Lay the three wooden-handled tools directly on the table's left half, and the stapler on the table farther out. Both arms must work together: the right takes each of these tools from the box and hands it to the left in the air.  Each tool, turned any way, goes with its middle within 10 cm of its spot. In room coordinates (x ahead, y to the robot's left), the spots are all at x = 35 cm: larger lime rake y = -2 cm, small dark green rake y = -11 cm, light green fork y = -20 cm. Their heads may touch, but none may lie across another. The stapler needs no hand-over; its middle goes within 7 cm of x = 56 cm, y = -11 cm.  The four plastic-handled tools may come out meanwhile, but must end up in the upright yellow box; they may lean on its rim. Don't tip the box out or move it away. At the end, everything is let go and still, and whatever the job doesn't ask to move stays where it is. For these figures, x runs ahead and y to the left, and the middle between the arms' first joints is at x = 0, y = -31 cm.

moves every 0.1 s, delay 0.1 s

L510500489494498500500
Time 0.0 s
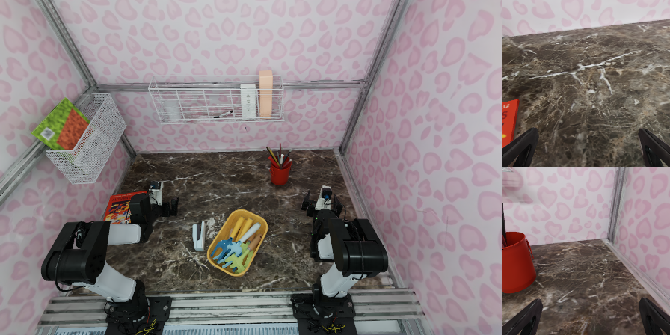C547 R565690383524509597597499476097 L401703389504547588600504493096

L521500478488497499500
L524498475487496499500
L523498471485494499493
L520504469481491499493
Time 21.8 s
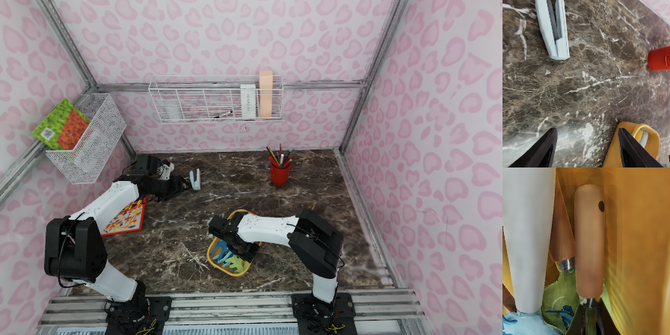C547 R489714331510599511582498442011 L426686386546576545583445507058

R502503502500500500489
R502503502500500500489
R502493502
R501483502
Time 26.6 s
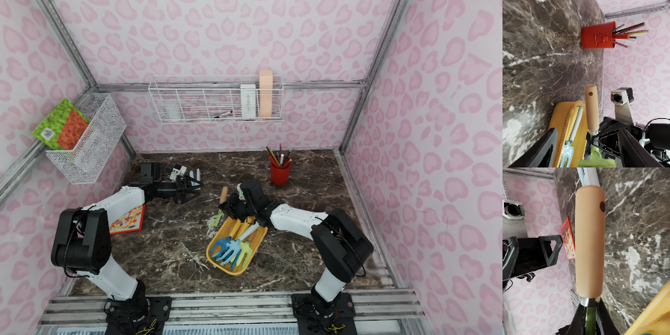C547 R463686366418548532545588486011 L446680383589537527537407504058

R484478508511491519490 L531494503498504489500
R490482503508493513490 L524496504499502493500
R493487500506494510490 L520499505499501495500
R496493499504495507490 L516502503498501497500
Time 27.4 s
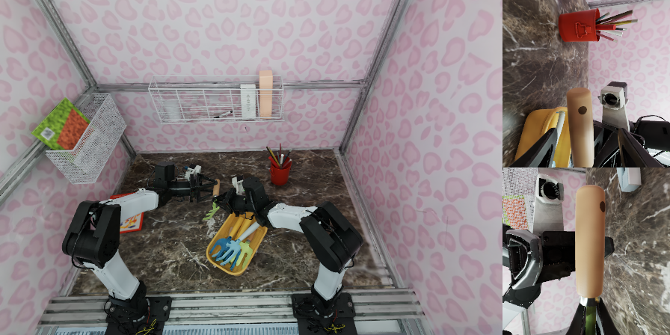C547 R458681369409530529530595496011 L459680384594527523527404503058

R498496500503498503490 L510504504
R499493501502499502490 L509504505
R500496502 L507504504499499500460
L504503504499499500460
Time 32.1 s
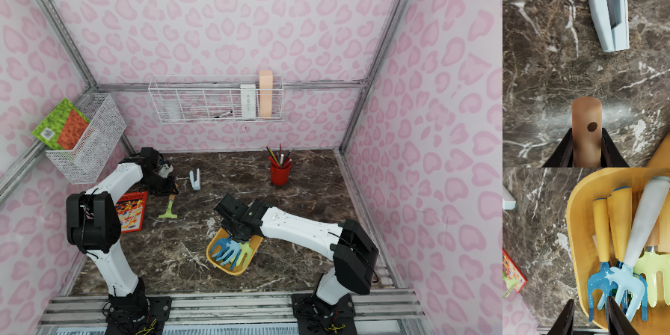C547 R477689343471590534571544445033 L410698390522595522597477503022

R532532486491515477500 L464543490493500523490
R527528491493511482500 L475537490494500516490
R522517494496508487500 L483542488493501510490
R517505497499505492500 L489543491495501506490
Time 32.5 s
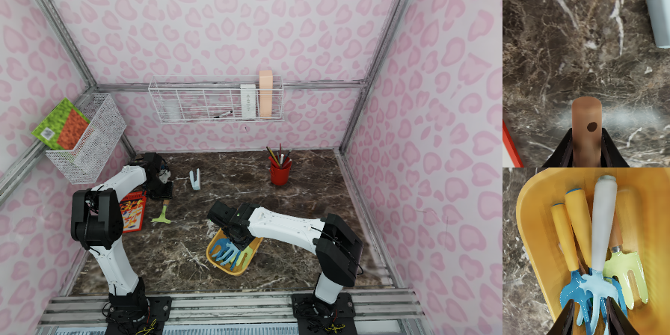C547 R482698340491596528570526434033 L401708390503598519600496504022

R515501498500504494500 L493538491495501504490
R513501498500503494500 L494532489495500503490
R513501498500502494500 L495519491496500503521
R511501498500501495500 L496512490496500502521
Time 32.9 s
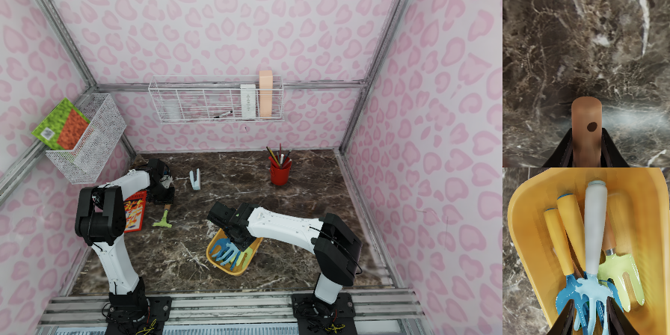C547 R483698340493596528569525432033 L401716390502598519600498503022

R507500499500501497500 L496511488495500502519
R504500499 L496511486494500502500
L496512484493500502500
L496512483493500502500
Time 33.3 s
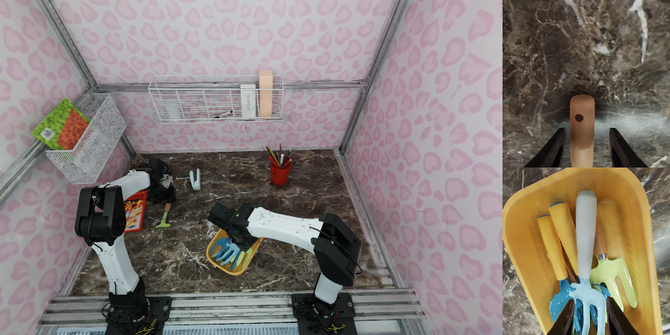C547 R485698339497596528569522431033 L400716391501598521600498503042

L497511485493500502500
L497508488494500501500
L498505492496500501500
L499492493
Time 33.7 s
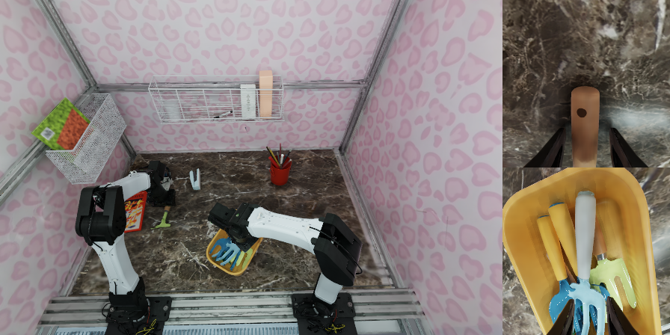C547 R485698339497596528569522431033 L400718388500599516600500503042

L500479493
L501466493
L501454497
L501448501505500499500
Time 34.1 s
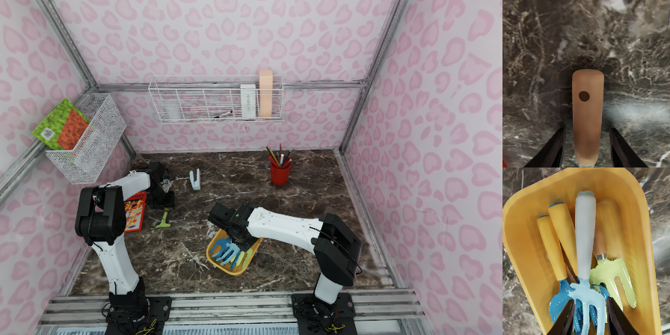C547 R485698339497596528569522431033 L399717384499599511600500503042

L501452502505500499500
L501461499503501499500
L501469498
L502472498
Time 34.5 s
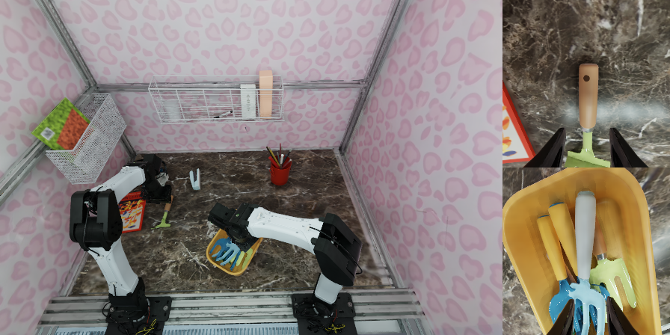C547 R485698339497596528569522431033 L399706385499599513600501503042

L502472500504500499500
L502472502505500499500
L502472503505500499500
L502472504505500499500
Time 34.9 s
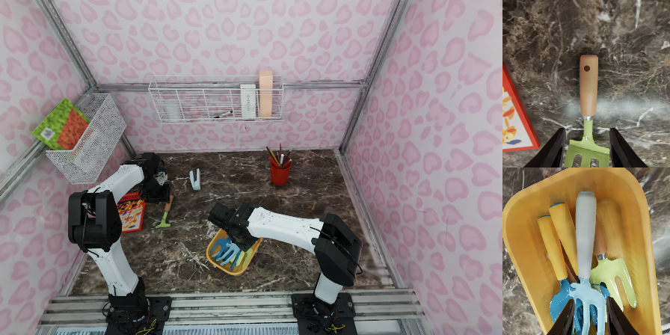C547 R485698339497596528569522431033 L399703383499599511600501503042

L502473504505500499500
L502476504505500499500
L502479504506500499500
L502481505506500499500
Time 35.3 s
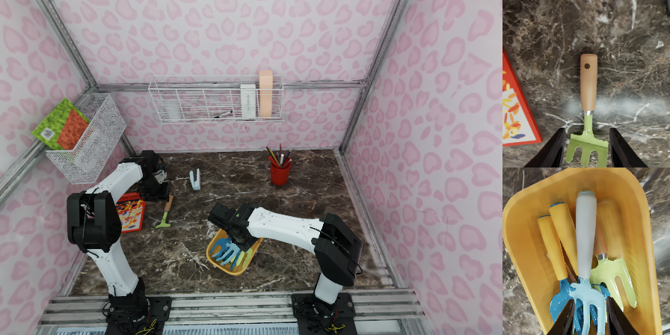C547 R485698339497596528569522431033 L399701383499599511600501503042

L502482505506500499500
L502483505506500499500
L502483505505500499500
L502485505505500499500
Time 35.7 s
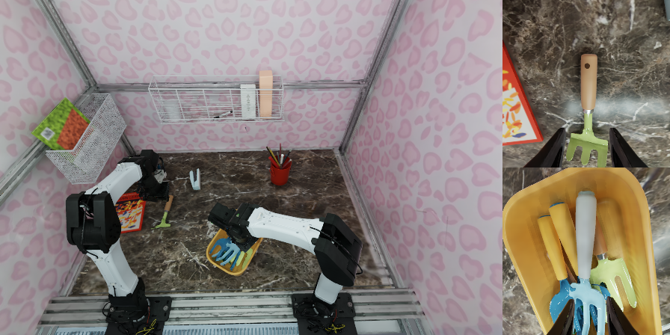C547 R485698339497596528569522431033 L399699383499599513600501503042

L502490504503500499500
L501496501
hold
hold
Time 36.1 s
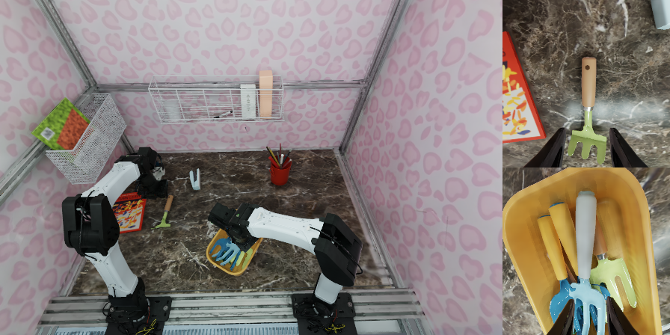C547 R485698339497596528569522431033 L399696384499599515600501503042

hold
hold
R498513507
R495526515500502500500
R496525514
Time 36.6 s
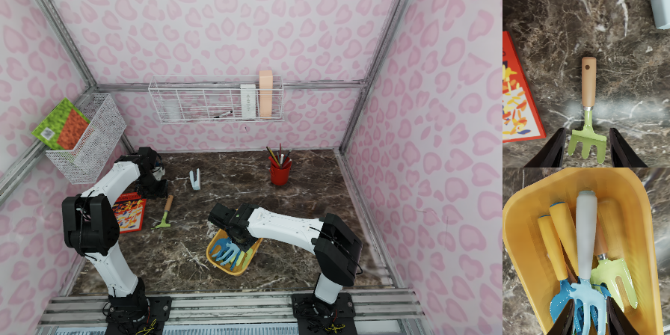C547 R485699340496596529569523432033 L399696384499599515600501503042

R496529514
R497530513
R497528511
R497526510
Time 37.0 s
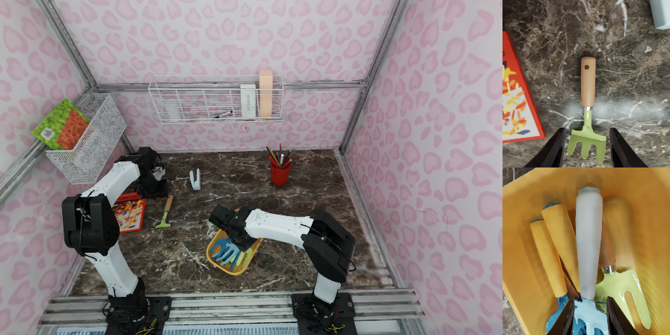C547 R484707343497596529568523430033 L399696384499599515600500503042

R497519508499500500491
R498514507499500500491
R499511505499500499495
R500510504
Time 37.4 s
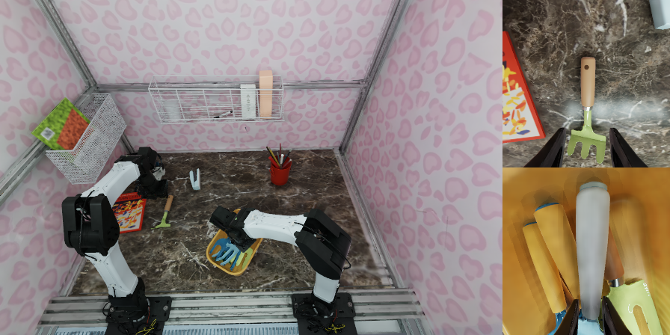C547 R483710344496595529568524430025 L399696384500599515600500503042

R501510503498499498475
R502509502498499498475
R502509502498500498484
R502509502498500498484
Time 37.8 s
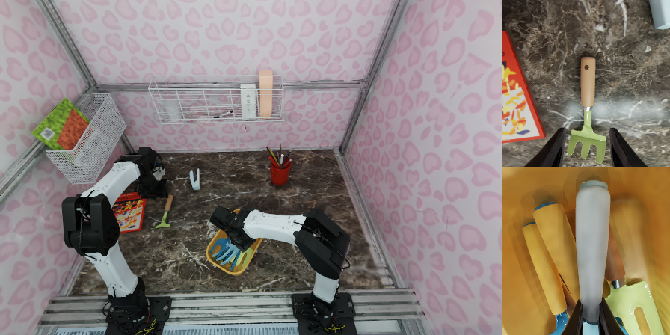C547 R483710344496596529568524431016 L399696384500599515600500503042

R501509502498500498484
R502496499
R502483496
R502463496
R502445496
